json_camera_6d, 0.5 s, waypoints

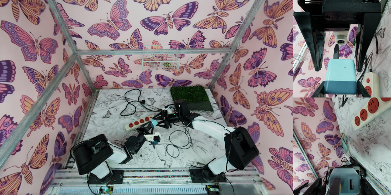R 61 153 779, -92 23 30, 37 76 53, 57. L 26 175 780, 55 -65 53, 38 76 53, 40. Camera 871, 0 -66 -75
{"right": {"position": [0.061, 0.153, 0.779], "rotation": [0.108, -0.601, 0.792, 0.367, 0.765, 0.530], "gripper": 0.057}, "left": {"position": [0.026, 0.175, 0.780], "rotation": [0.744, 0.088, -0.662, 0.382, 0.757, 0.530], "gripper": 0.040}}

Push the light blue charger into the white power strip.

{"right": {"position": [0.058, 0.154, 0.788], "rotation": [0.109, -0.589, 0.801, 0.367, 0.772, 0.518], "gripper": 0.053}, "left": {"position": [0.026, 0.175, 0.780], "rotation": [0.745, 0.090, -0.661, 0.380, 0.756, 0.532], "gripper": 0.000}}
